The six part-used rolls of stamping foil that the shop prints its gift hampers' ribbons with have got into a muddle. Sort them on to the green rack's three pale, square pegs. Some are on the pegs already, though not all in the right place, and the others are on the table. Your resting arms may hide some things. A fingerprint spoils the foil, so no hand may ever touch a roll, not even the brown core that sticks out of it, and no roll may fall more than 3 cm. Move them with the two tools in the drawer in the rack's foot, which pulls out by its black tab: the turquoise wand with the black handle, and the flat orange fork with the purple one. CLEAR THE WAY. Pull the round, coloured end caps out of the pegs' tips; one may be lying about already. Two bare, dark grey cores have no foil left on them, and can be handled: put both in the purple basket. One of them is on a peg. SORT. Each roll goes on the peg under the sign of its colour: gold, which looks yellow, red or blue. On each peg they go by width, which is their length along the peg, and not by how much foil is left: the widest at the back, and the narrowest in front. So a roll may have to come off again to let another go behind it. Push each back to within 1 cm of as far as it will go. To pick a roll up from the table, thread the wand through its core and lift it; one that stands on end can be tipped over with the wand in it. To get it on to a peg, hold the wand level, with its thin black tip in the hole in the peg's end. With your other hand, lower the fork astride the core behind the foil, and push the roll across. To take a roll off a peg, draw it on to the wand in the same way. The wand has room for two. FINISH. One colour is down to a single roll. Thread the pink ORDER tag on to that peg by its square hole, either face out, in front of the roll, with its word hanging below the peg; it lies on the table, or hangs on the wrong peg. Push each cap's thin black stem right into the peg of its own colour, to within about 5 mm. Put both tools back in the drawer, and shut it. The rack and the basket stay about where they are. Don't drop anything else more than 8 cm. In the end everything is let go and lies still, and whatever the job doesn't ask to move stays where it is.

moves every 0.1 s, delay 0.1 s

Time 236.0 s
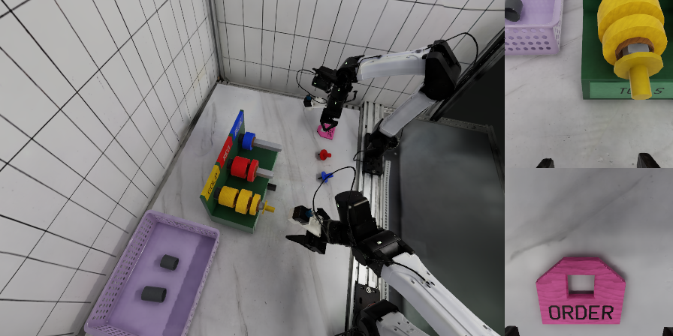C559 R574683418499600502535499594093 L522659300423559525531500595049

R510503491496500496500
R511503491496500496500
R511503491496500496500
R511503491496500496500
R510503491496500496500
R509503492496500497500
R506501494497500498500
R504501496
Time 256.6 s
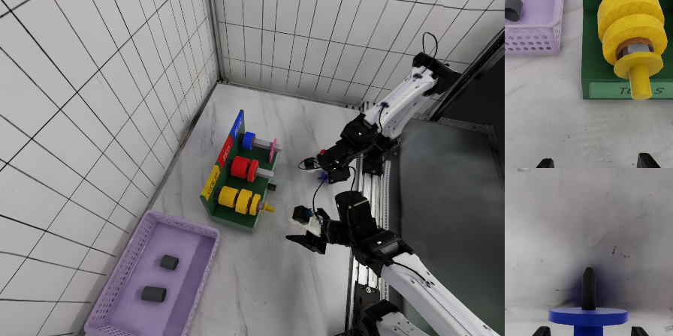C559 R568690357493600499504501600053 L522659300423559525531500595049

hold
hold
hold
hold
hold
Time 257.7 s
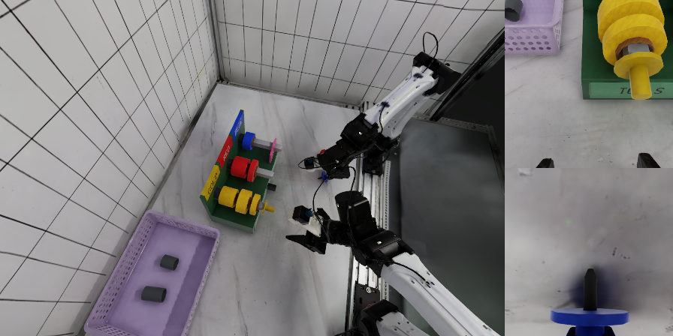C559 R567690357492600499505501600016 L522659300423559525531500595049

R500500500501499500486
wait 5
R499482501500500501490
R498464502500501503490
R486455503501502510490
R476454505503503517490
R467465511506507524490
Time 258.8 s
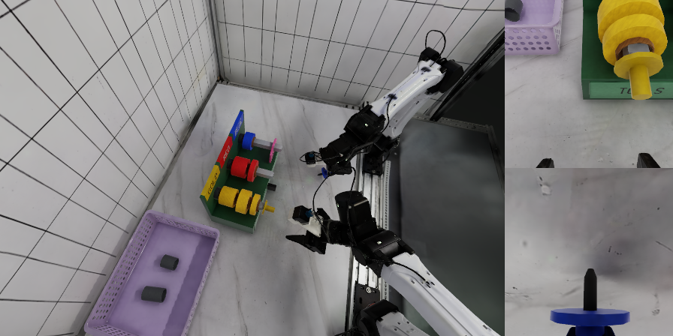C559 R563679357483599499505502600016 L522659300423559525531500595049

R459471514507511531490
R450467514506515538490
R444461514504517543490
R447463512503516540490
R452467510502515536490
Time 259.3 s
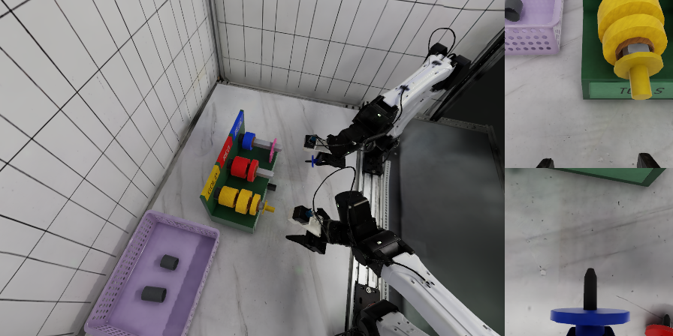C559 R549668362448584512519498598016 L522659300423559525531500595049

R457478510502512526490
R459486510502509518490
R464494508501505510490
R470499506500502505490
R475495503499501505490
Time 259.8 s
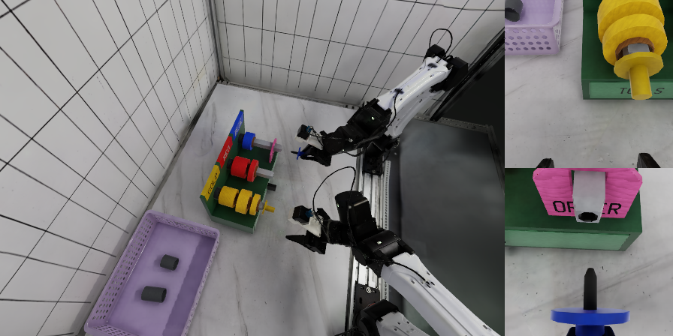C559 R537667367437574522529497596016 L522659300423559525531500595049

R477491500498500505490
R481490497497500505490
R485490495496500505490
R488491495496500505490
R489492495497499504490
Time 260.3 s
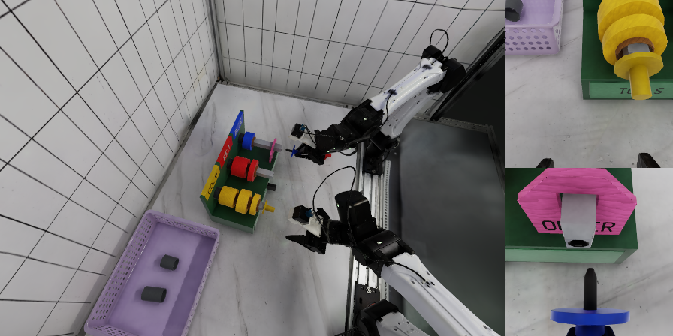C559 R534667368436573523531497595016 L522659300423559525531500595049

R489492495497499504490
R490492495497500504490
R491493496497500504490
R494495497498500503490
R497498498
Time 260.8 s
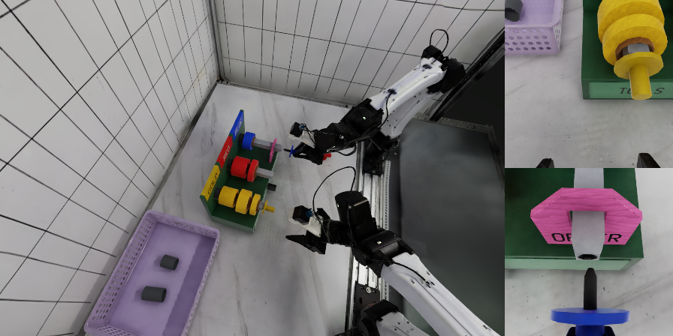C559 R532665367433572521530500595016 L522659300423559525531500595049

hold
hold
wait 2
R498500501
R495500502500501501490
R495500502
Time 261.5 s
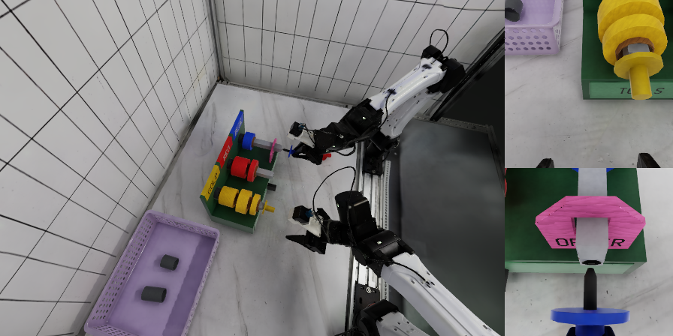C559 R531665367433571521531501595016 L522659300423559525531500595049

R497500502
hold
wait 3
R497500501
R494501500500499500490
R490501502
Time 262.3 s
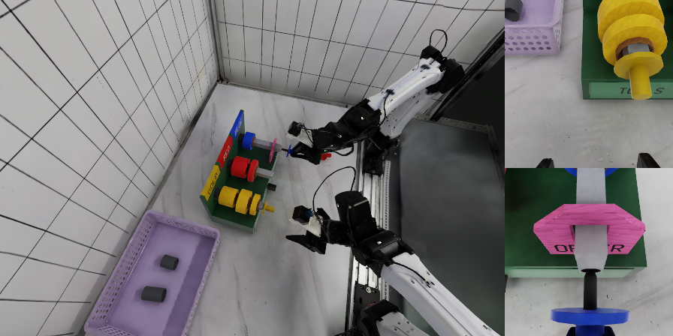C559 R530665367432571521531501595016 L522659300423559525531500595049

R487501503500498499490
R487501504
R488501504500498498490
R493501502
R497501501
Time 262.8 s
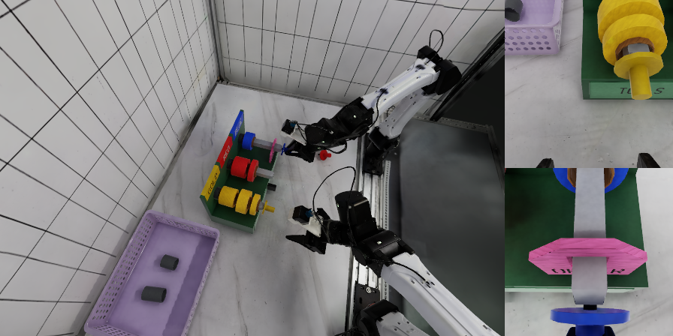C559 R525665369433571520531501595016 L522659300423559525531500595049

R504501498
R508501497
R504501498
R500501501
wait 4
R501501499500500499536
R501501499500500499536
R501501499500500499527
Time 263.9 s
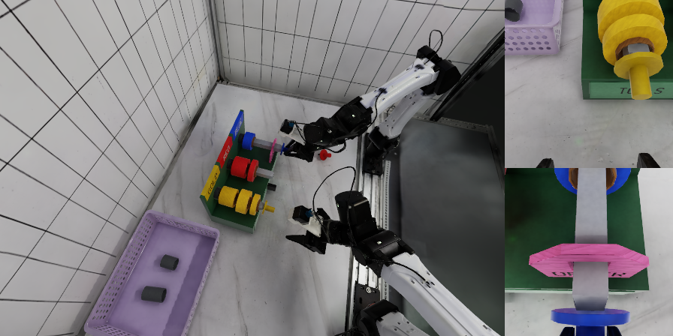C559 R524664369433571520530501595050 L522659300423559525531500595049

R502503500
R502503501
R502503501
R519499499501501498500
R535496497502502496500
R542489494500502496500
R542484495498502496500
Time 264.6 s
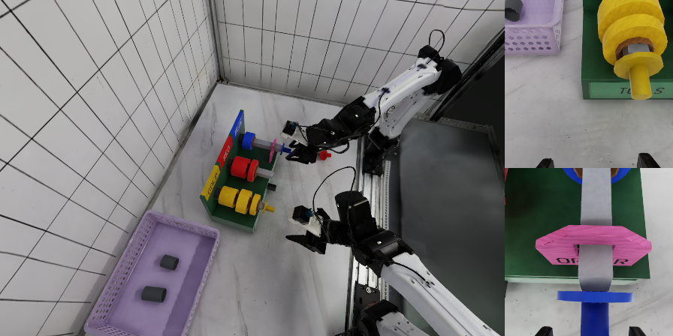C559 R530663366434573518528501596050 L522659300423559525531500595049

R544498510494507488500
R547511520491511481500
R559523525487515472500
R570530527485517467500
R573529525483520466500
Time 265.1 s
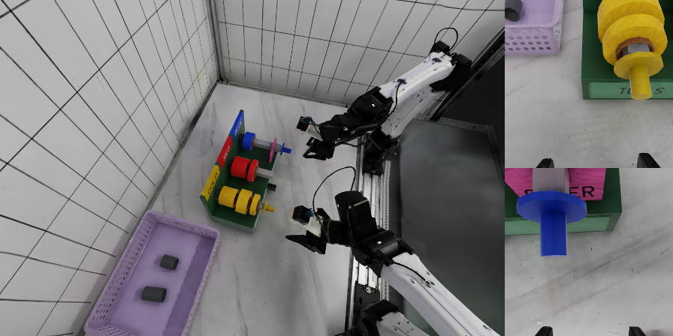C559 R547665371454587516540504591050 L522659300423559525531500595049

R574528523483521466500
R564527520485520471500
R554525516487518475500
R538527508491512482500
R526530504494508487500
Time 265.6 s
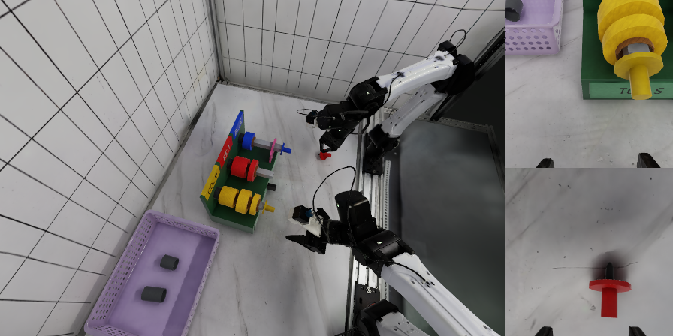C559 R564673380484598508562504579050 L522659300423559525531500595049

R520529501497504490500
R515527501498503493500
R508515500499501497500
R504506500499500499500
R502502500
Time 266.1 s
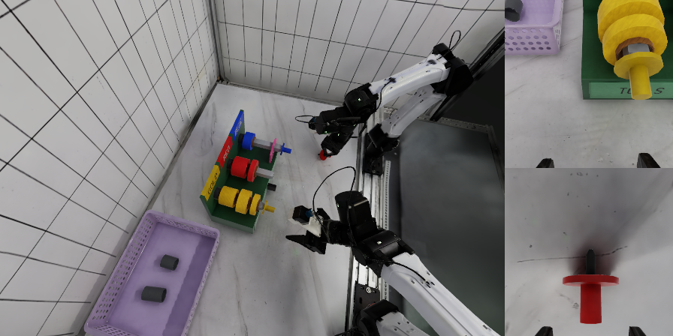C559 R568681380493600504565501576050 L522659300423559525531500595049

R504502501
R504503501
R504503501
R504502501
R505503501
R505503502
R505502502
R505502501
R504502500
R502501500
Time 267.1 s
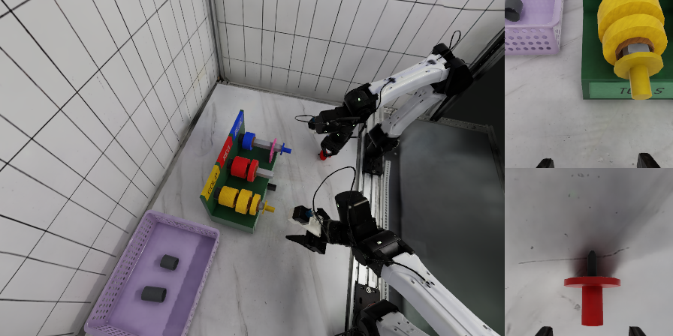C559 R569681380493600504565501576050 L522659300423559525531500595049

hold
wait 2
R498506499500500502500
R496513499
R496517500
R494517500
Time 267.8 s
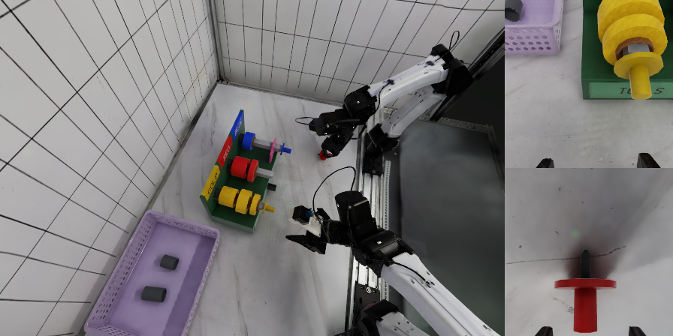C559 R570684380495600504565500576050 L522659300423559525531500595049

R495517500
R498516499500500501500
R497511499
R496505499
R495502500
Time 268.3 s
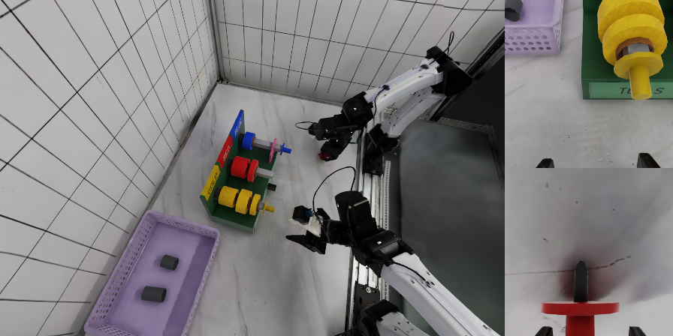C559 R571689380494600504565501576050 L522659300423559525531500595049

R496501500
R497501500
R498501500
R498501500
hold
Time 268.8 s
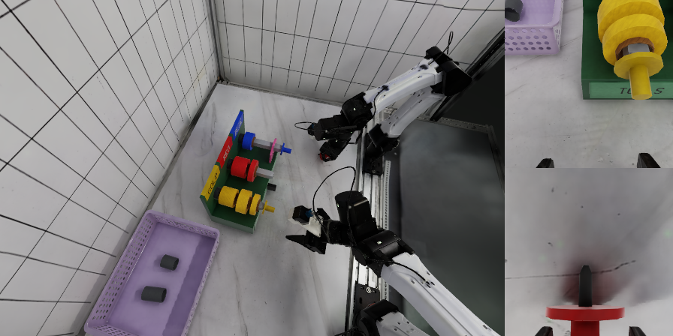C559 R570690380494600504565501576050 L522659300423559525531500595049

hold
hold
hold
R500500500500501500460
R500500500500501500460
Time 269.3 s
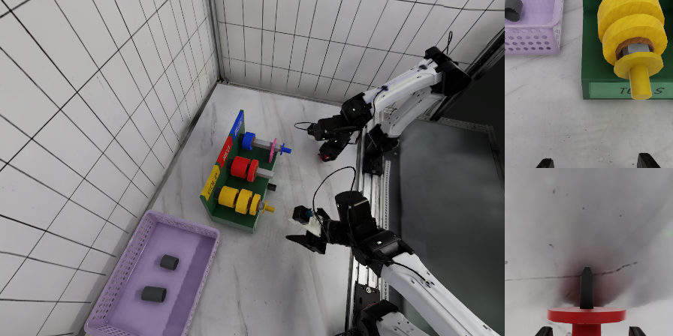C559 R570690380494600504565501576032 L522659300423559525531500595049

R500500500500501500469
R500500500500501500485
R500500500500501500486
R500500500500500500486
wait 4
R501483501501501501490 L504492491499500499500
R501466502 L507485483497500499500
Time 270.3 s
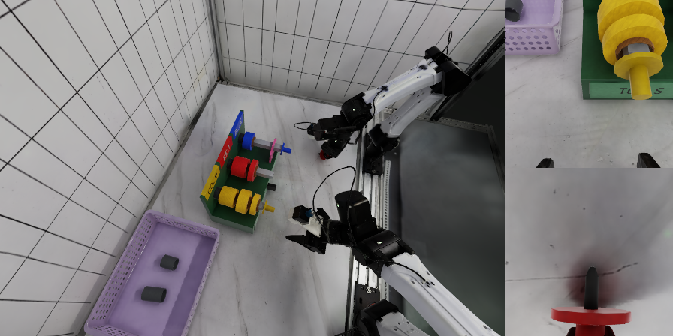C559 R570690380494600504565501576016 L522659300423559525531500595049

R493458498504499506490 L511475474
R487458495507497509490 L513468470500500500500
R480472484511493510490 L513470470
R470482477513492511490 L512477473499500500500
R457481463515489517490 L509485480498500499500
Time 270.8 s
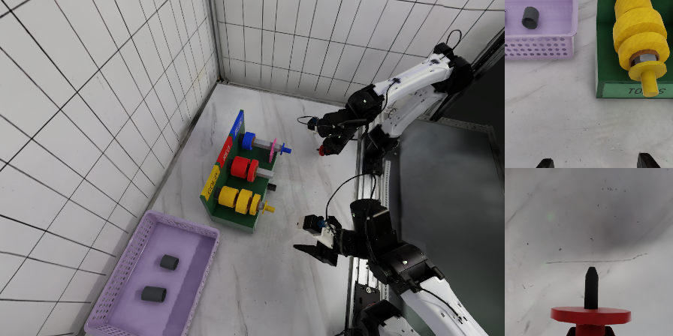C559 R564677374484598509558502581016 L525648290423558526531498595049

R448476453516487523490 L507490485499500499500
R441468443514486530490 L504496490498500499500
R438464440513487533490 L503501494
R441466443511488533490 L502501497
R445467445511489531490 L501501498
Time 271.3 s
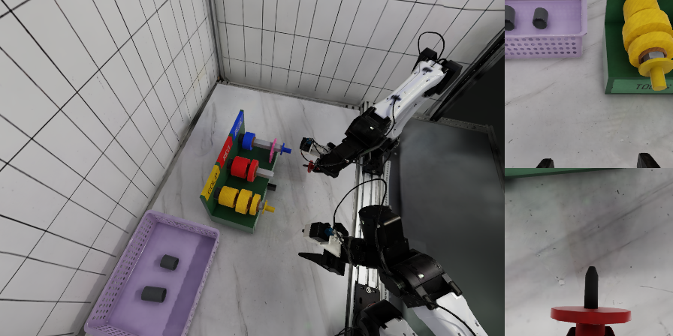C559 R546670350455587518537500593015 L527646286423558525531499595049

R453472454508491527490 L501501498
R458474461507493523490 L501501498
R461481482505497517490 L501501498
R462485498504500513490 L501501499
R467490506502501508490 L501502499
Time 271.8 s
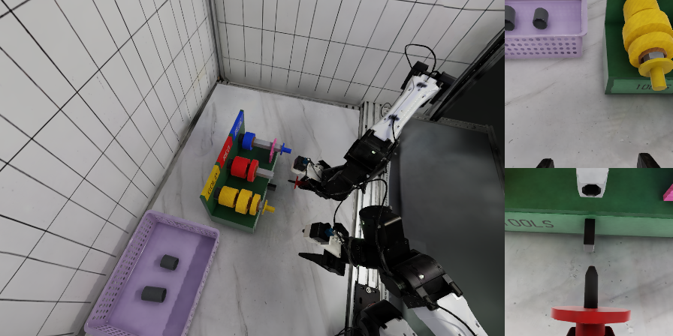C559 R532666337436575518527500596015 L527646286423558526531499595049

R470493508501501505490 L501502499
R475493505500501505490
R479493501500500504490
R485492498499500504490
R488492497498500504490
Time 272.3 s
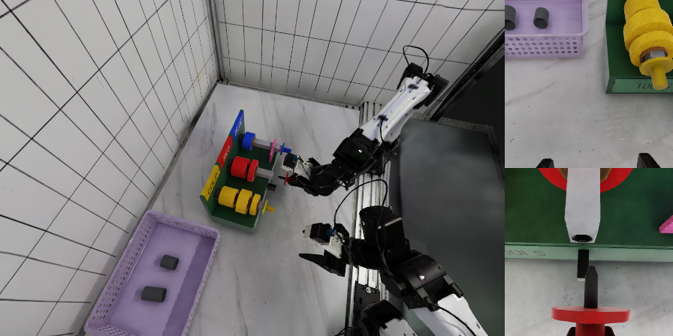C559 R526667341436574521530498595015 L527646286423559525531499595049

R491492497498500504490
R491492497499500504490
R492493497499500503490
R492493497499500503490
R493494498499500503490
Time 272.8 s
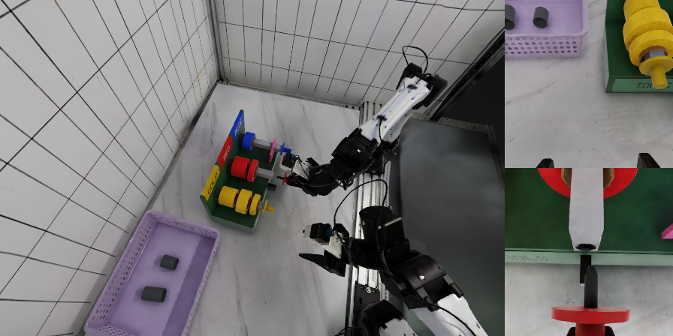C559 R525666340435573521530500595015 L527646286423559525531499595049

R495496499
R497498500
hold
hold
hold
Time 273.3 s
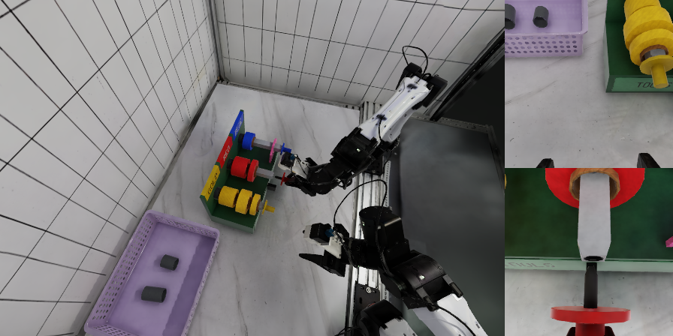C559 R523665340433572520530501595015 L527647286423559525531500595049

hold
R497499502500501501490
R494499503499502502490
R494499502
R496499501
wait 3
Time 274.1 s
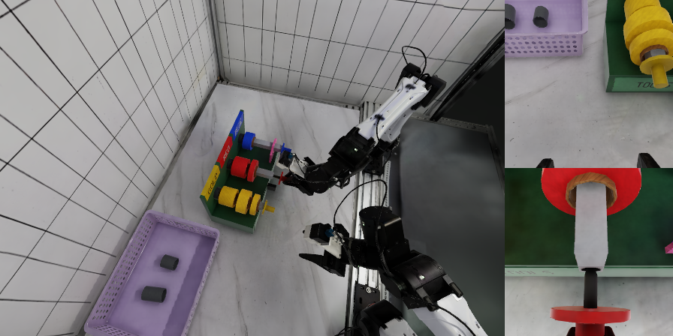C559 R522665341433571520531502595015 L527647286423559525531500595049

hold
R498500500
R495501500
R490501502500499499490
R487501505
R487500505501498498490
R489500504501498498490
R493500503
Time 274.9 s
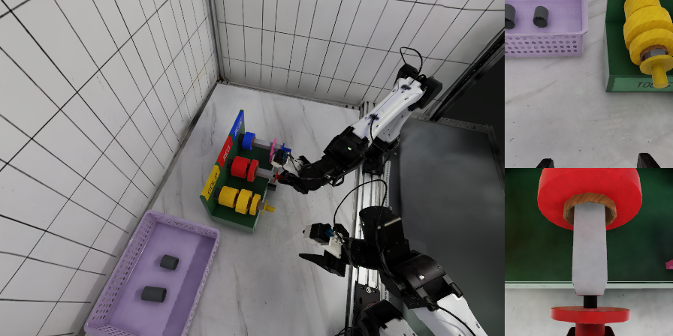C559 R517665342433571521531501595015 L527647286423559525531500595049

R496500501
R504499499
R508499497
R504499499
R500500501
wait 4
R500500499499499500536
R500500499499499500536
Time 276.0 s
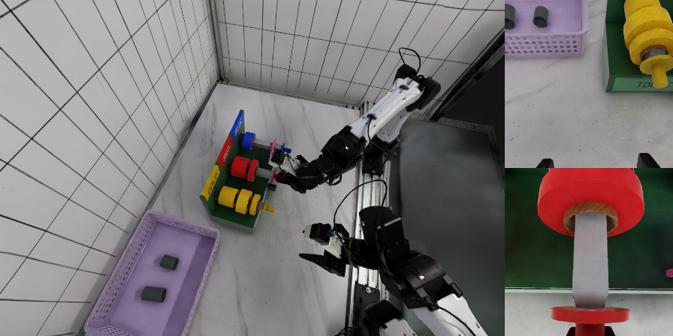C559 R516665343433571522531500595020 L527647286423559525531500595049

R500500499499499500527
hold
hold
hold
R516494499500501499500
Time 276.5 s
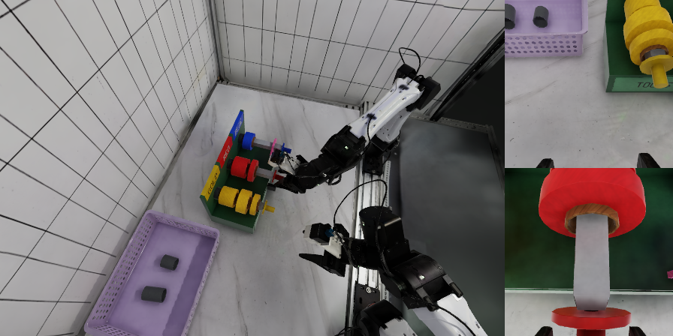C559 R516665342433571521530500595050 L527647286423559525531500595049

R531488499502501499500
R537480497
R537474496501502500500
R531474499501503500500
R526474500501503501500
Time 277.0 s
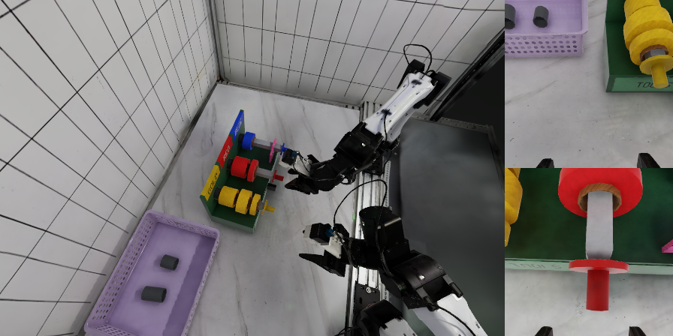C559 R524659339433572518528502596050 L527647286423559525531500595049

R521476500501503502500
R517478501501502502500
R509488505502503501500
R503497507502503500500
R502500507503503500500
